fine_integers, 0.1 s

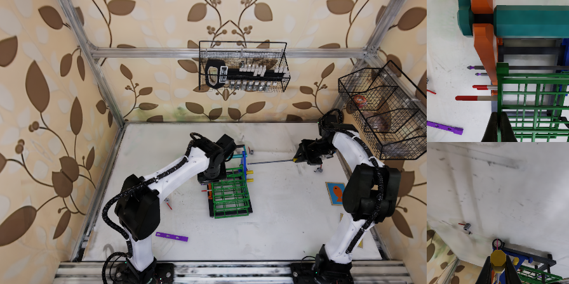R 401 -286 134, 21 36 -91, -96 -9 -26, 13. L 301 73 149, 21 1 -98, 10 -100 1, 4. Camera -130 63 898, 63 0 -77, 0 -100 0
40114,-28598,13369,-20479,17850,1116,1308,30089,7280,14883,-31200,-1518,-3302,373

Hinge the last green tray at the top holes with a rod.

40114,-28598,13370,-20478,17846,1113,0,31106,6982,13909,-31144,-1443,-3201,0
